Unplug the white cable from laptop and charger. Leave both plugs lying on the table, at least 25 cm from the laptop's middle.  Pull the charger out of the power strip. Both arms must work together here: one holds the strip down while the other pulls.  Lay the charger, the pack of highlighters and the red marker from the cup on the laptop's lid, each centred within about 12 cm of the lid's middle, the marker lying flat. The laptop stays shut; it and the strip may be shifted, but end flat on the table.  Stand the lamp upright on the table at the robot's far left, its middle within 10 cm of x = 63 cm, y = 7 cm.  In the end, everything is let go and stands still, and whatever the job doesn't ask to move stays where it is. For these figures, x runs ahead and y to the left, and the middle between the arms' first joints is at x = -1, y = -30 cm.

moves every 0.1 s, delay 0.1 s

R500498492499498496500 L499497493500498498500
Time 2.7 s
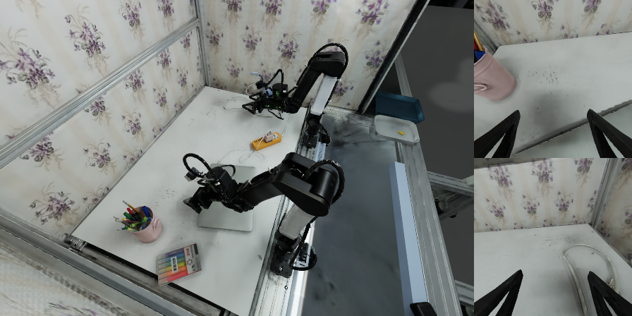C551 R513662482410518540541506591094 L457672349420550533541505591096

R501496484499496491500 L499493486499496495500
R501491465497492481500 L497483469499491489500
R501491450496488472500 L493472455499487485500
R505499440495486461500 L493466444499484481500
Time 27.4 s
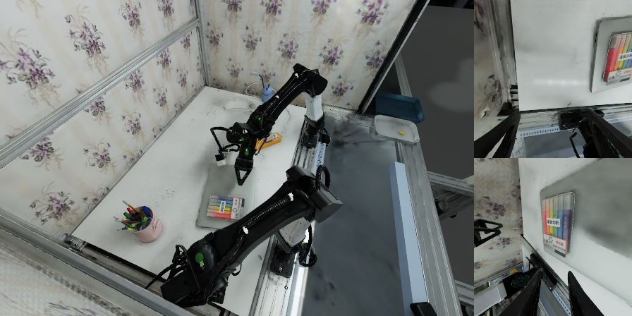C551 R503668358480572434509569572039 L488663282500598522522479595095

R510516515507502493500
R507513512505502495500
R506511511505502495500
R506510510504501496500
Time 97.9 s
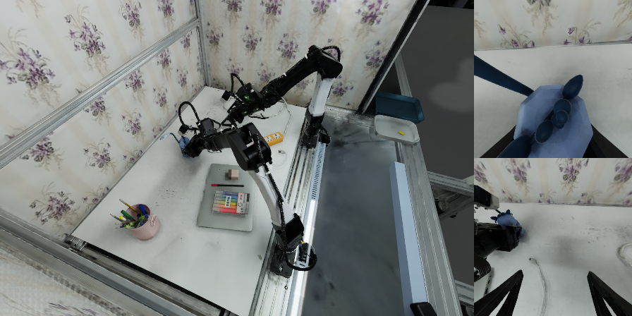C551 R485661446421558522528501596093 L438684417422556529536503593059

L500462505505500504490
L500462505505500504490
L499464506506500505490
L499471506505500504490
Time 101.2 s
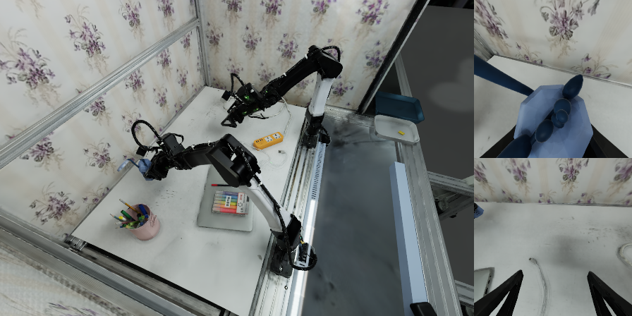C551 R485661446421558522528501596093 L401674371413550500500500600059

L463509456501496498490
L469513465
L481518482501502498490
L488520495501503498490
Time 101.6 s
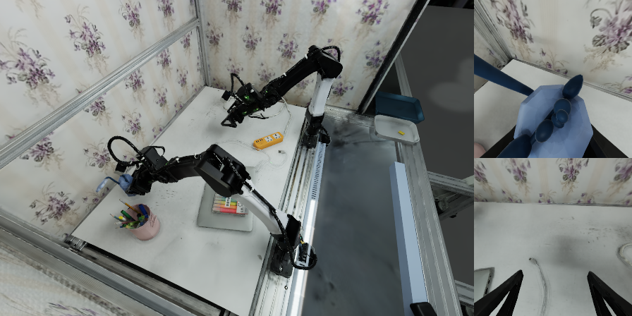C551 R485661446421558522528501596093 L390678356414551493493501600059

L494516503501503500490
L494510505502503501490
L494504506503503503490
L494502506503503503490
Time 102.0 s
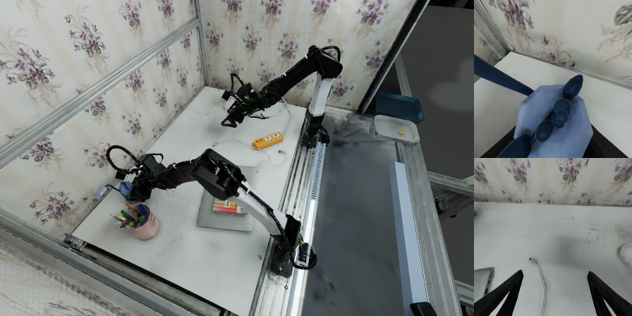C551 R485661446421558522528501596093 L390684355416553493493502600059

L495503506503503502490
L497506505502502501490
L498505505502502500532
L498503505502502500532
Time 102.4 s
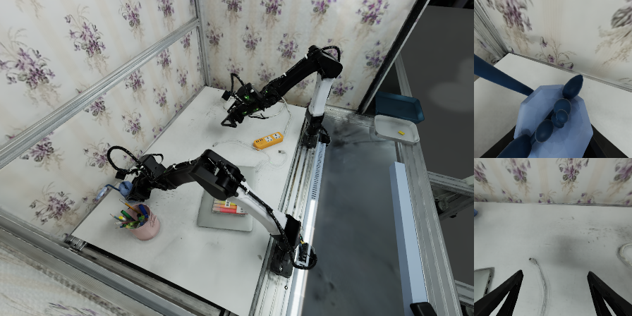C551 R485661446421558522528501596093 L389684356414551494494501600062

L498503504502502500527
L499505503
L500506503
L500507503
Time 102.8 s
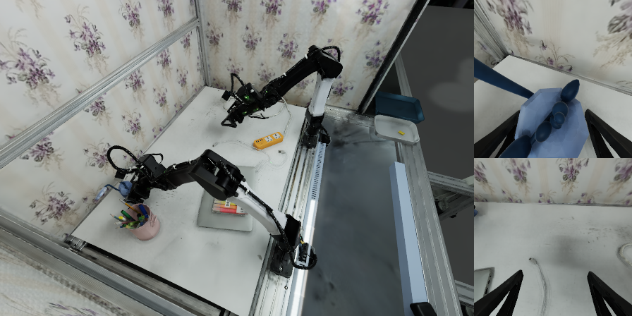C551 R485661446421558522528501596093 L389683356414550495494500600089

L501506502
L504502506
L507496509
L518486510
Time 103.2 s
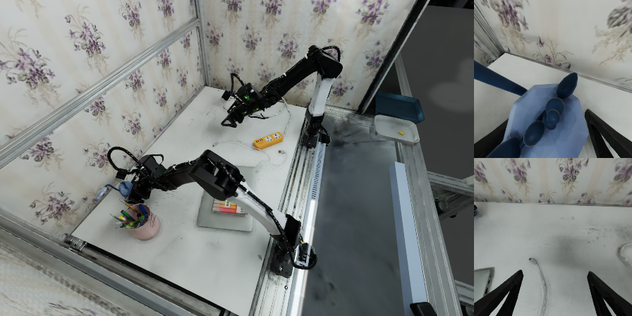C551 R485661446421558522528501596093 L389685357414551497496500600089

L528478509
L540465507
L543445504501498503500
L535435508502497505500
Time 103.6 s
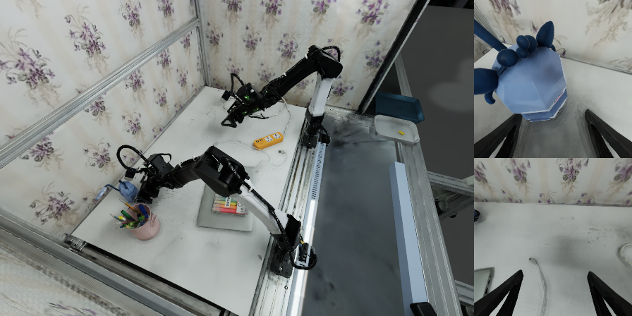C551 R485661446421558522528501596093 L400685360417556498499502600089

L529439512502496505500
L521457512501496503500
L519477508499496500500
L513488499499495499500
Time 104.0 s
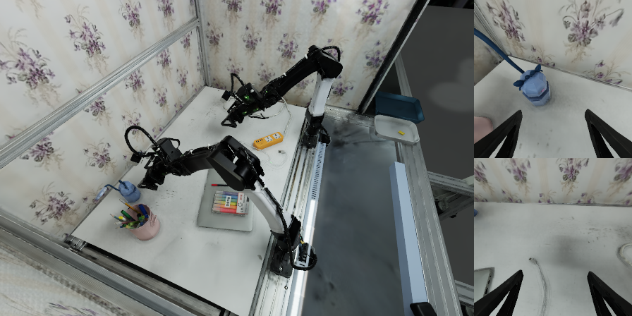C551 R485661446421558522528501596093 L406671367414551500500499600089

L508489494499495499500
L505486492500495500500
L504485493500496501500
L503484493500496502500
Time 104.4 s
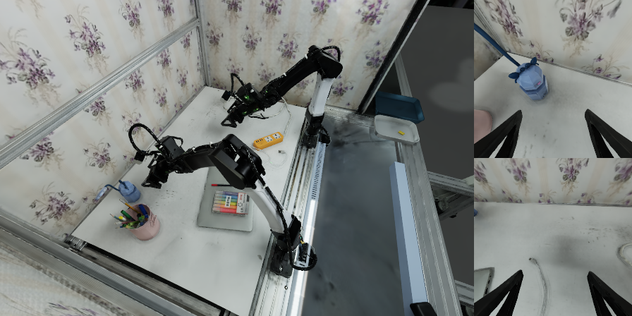C551 R485661446421558522528501596093 L408672368415553499499500600089

L502483493500497502500
L502483494501497502500
L502485496
L502492498
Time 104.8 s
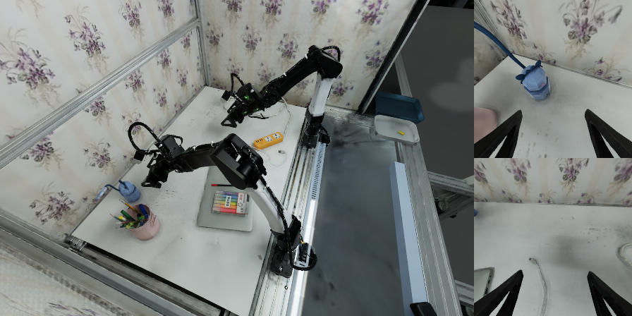C551 R485661446421558522528501596093 L408668367414551497496500600089

L502502499
L502508499
L502508499
L501506500
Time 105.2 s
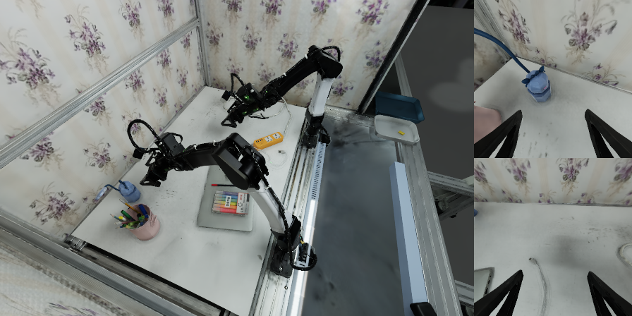C551 R485661446421558522528501596093 L408667366414551496495499600089

L500505500
L500504501
L500504501
L500503501
L499504501
L499504501
L500503501
L500503501
L499503501
L499503500
L499503501
L500503501
L500503501
L499502501
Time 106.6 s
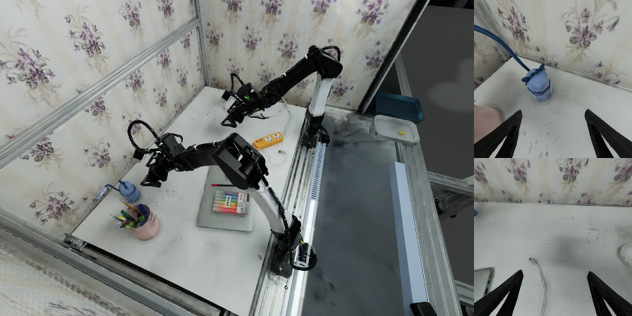C551 R485661446421558522528501596093 L408668366414551496495500600089

hold
hold
L499498501
L499498501
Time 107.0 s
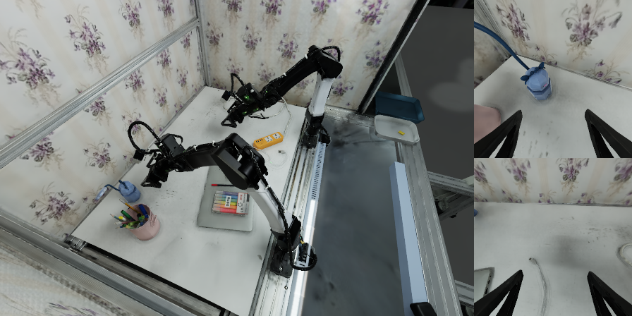C551 R485661446421558522528501596093 L408668366415552496495500600089

L499497501
L499498501
L499497500
L499497500
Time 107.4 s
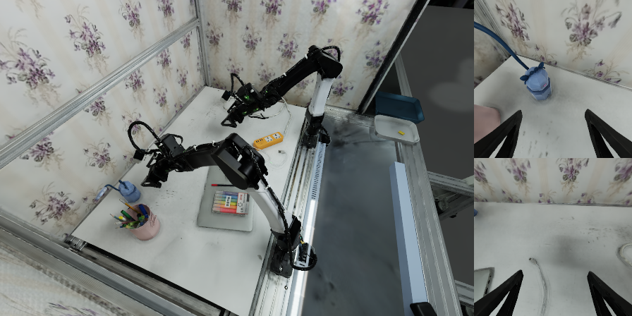C551 R485661446421558522528501596093 L408668366415552496495500600089

done
